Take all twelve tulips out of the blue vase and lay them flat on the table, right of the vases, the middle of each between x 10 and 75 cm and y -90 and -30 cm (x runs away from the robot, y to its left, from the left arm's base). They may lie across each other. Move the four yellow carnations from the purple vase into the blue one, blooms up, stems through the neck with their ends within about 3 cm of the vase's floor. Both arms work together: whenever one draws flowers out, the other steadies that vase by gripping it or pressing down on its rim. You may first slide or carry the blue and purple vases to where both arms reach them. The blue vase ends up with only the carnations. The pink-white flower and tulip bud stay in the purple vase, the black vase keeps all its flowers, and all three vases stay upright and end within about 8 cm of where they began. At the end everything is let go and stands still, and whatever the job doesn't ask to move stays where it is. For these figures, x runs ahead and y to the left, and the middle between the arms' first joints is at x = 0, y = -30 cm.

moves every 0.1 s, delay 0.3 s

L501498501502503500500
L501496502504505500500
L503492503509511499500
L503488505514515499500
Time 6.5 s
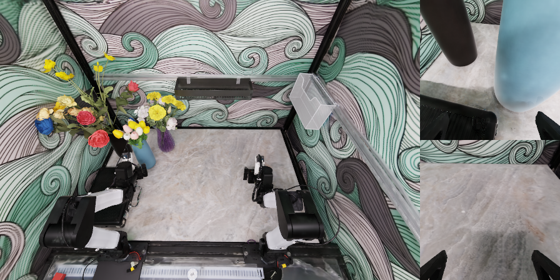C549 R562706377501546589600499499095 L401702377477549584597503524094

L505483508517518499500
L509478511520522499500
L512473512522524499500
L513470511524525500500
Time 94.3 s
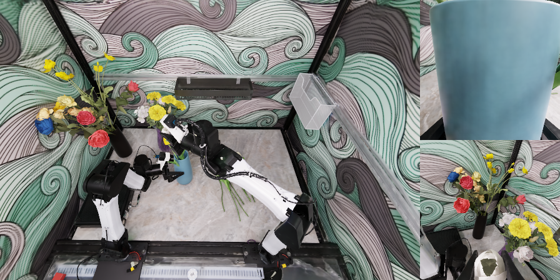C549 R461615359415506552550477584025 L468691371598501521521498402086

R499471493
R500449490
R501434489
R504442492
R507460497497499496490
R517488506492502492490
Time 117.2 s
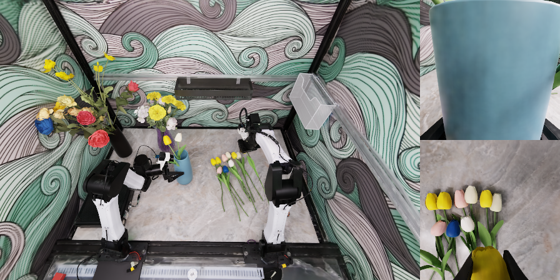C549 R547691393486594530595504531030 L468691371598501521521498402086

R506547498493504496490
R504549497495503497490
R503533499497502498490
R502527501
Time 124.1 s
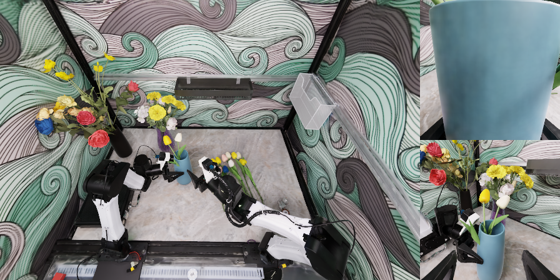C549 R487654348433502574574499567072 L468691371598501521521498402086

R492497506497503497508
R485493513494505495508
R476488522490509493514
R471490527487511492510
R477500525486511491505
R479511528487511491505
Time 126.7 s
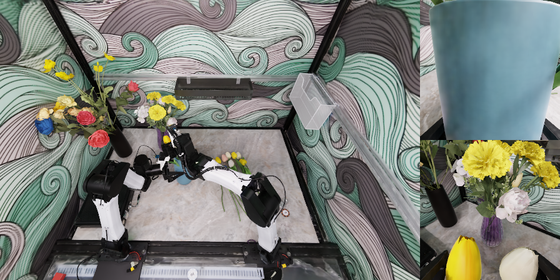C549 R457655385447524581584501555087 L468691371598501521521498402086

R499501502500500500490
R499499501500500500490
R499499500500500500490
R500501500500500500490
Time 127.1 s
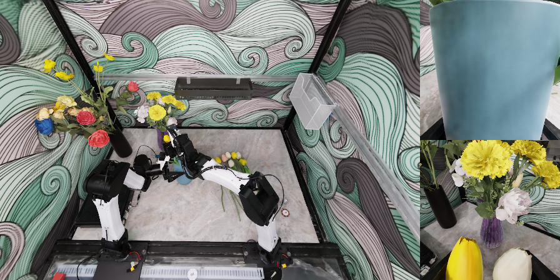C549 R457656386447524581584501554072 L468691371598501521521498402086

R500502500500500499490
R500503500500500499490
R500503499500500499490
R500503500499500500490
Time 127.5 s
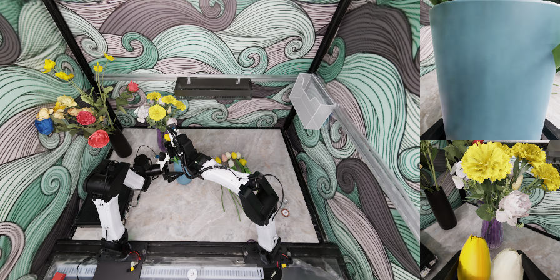C549 R456655386447523582584501555057 L468691371598501521521498402086

R500503500499500500490
R501503500499500500495
R500503499499500500495
R499493500499500500495
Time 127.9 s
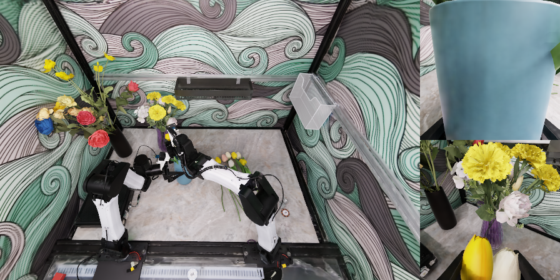C549 R456655386447523582584500555051 L468691371598501521521498402086

R498482502499500500505
R499464501500500501500
R500449500502500502500
R503441497503500502500
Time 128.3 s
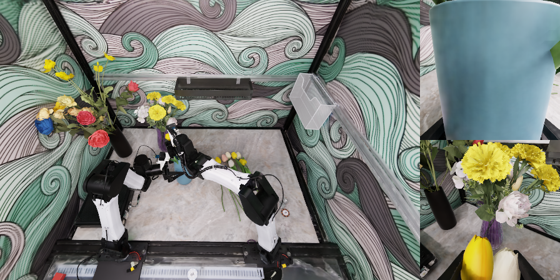C549 R456655387447523582584500555051 L468691371598501521521498402086

R505440496503500501500
R506441494502500500500
R507442494502500499500
R506456495501500498500
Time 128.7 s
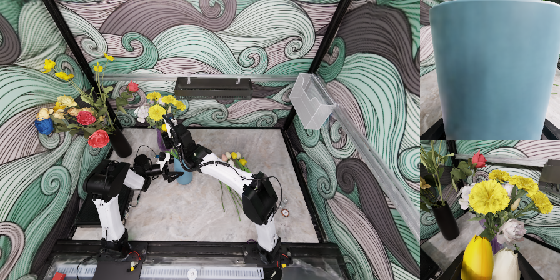C549 R455639388446518582584502555051 L468691371598501521521498402086

R504472496500500496500
R502496498498501495500
R501508500497501494500
R501511500497500495500
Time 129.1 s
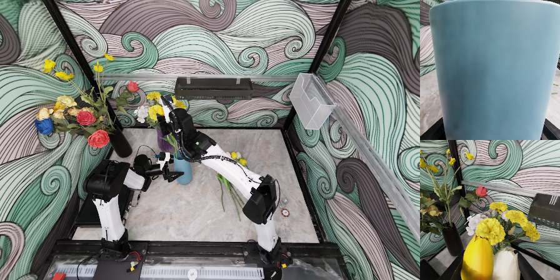C549 R456616386445509583583503555051 L468691371598501521521498402086

R501507499498500496500
R501501498
R502498498
R502497498
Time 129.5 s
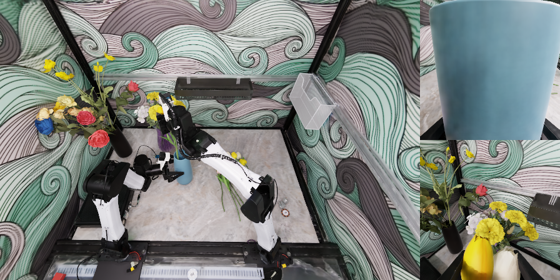C549 R456617386445513583583502555051 L468691371598501521521498402086

R501497498
R501498499
R501497499
R501497499
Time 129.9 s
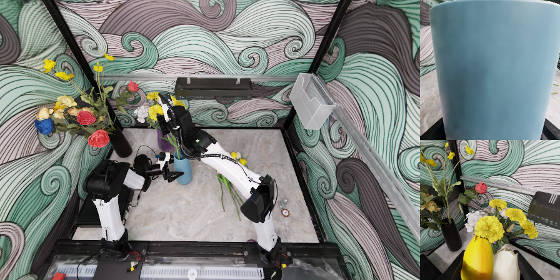C549 R456617386445515582583500555051 L468691371598501521521498402086

R501497499
R501497499
R501497499
R505485497502500502490
R509474496504501504490
R514461493505501506490
R518453491506501507490
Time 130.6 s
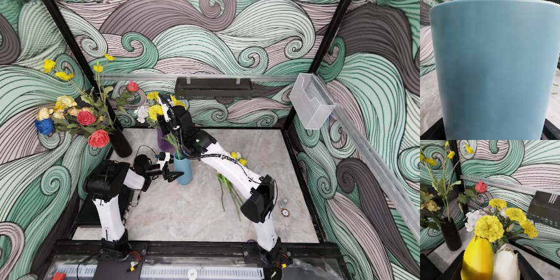C549 R456617386445515582583500555051 L468691371598501521521498402086

R521449490507501507490
R527448491506501507490
R531448492505501506490
R533450492504501506490
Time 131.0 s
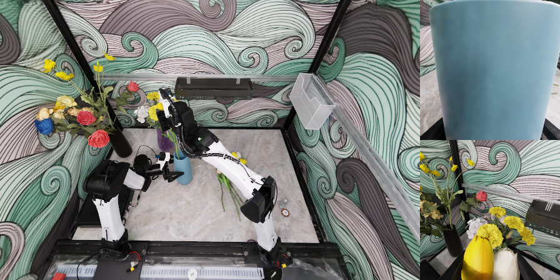C549 R457609385445509583583502555050 L468691371598501521521498402086

R539465497500502504490
R542484502494502500490
R544505507489502497490
R543515509486502496490
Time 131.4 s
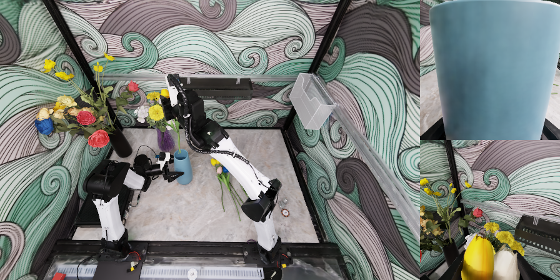C549 R466593384447500585585504553050 L468691371598501521521498402086

R534521506486501496490
R529527503485500496490
R527530501485500496490
R530532500485500496490
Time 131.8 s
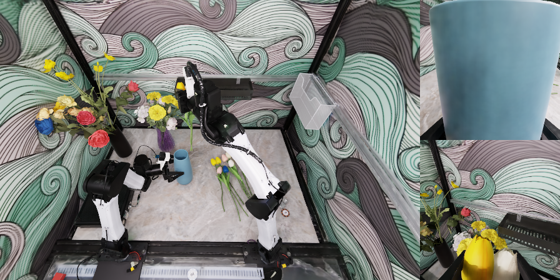C549 R480592389452507587588506548050 L468691371598501521521498402086

R522524498489500498490
R521527499489500497490
R521530500488500497490
R526535502487500496490
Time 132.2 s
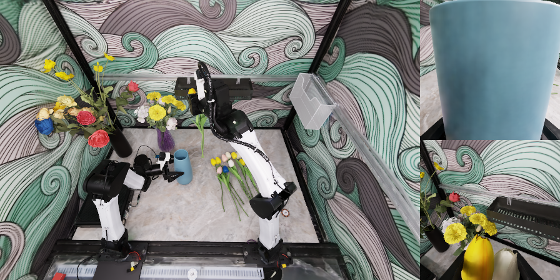C549 R489601392455521587589507545049 L468691371598501521521498402086

R522526501490500498490
R521527500489500498490
R521527499489500498490
R526533500487500496490
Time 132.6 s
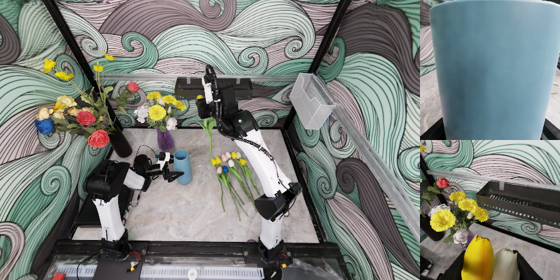C549 R496610394458533585590508542049 L468691371598501521521498402086

R522526499490500497490
R521527499490500497490 L500495500
R520530498489500497490 L500489500
R525535500488500496490 L500484500
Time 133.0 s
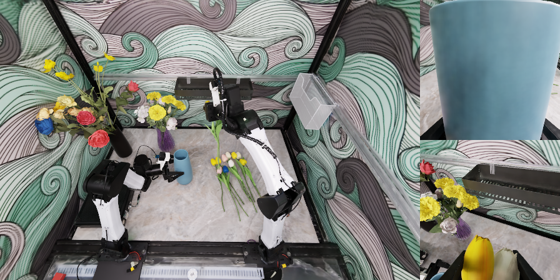C549 R504618396461543582592509539049 L468691371598501521521498402086

R521526498491500497490 L500484500
R521527499491500497490 L497480501501499500490
R521529498490499496490 L495479502500498500490
R525534500489500496490 L494477503500497500490
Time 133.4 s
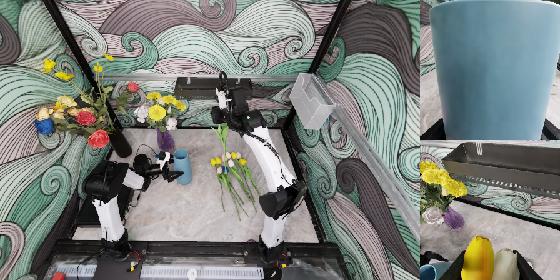C549 R511627398465552578593509536049 L468689370598502521521497402086

R521528499491500497490 L494481504500497500490
R519533500490500497490 L486488507500492500490
R519535501489499497490 L480494510499488500490
R523541503487500496490 L474496511498485500490
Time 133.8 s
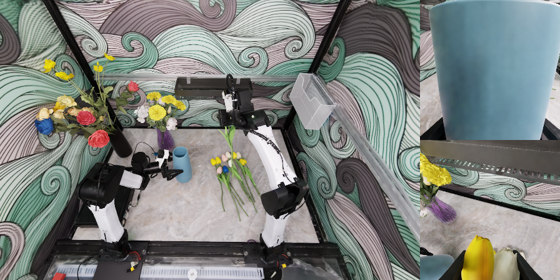C549 R519634400468559574594509533049 L467684370598501522522498402086

R519536503489500497490 L479497508499488500490
R518543503487500496490 L478496509499487500490
R519548503485500496490 L475496509500485500490
R523552505484500495490 L469496510500482500490
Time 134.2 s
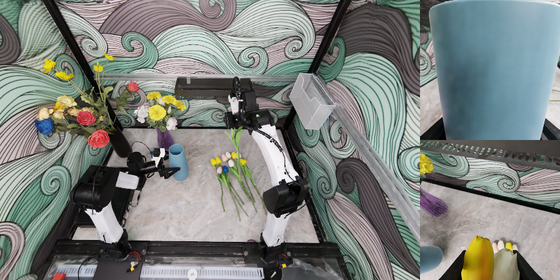C549 R526640401472565571595508531049 L462682372595501530531498405086

R519544503486500496490 L475496509500486500490
R519544502487500497490 L475495510501485500490
R519543502487500497490 L474495510501485500490
R524547503486500497490 L469495509501482500490
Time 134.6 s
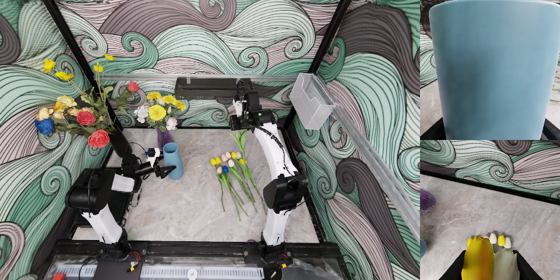C549 R533650403476572565596507528049 L455683374590502543543497410086

R519542502487500497490 L475493508502486500490
R519543501486500497490 L475493510502485500490
R519541501486500497490 L475493512503484500490
R524542502486500497490 L470493514502482500490
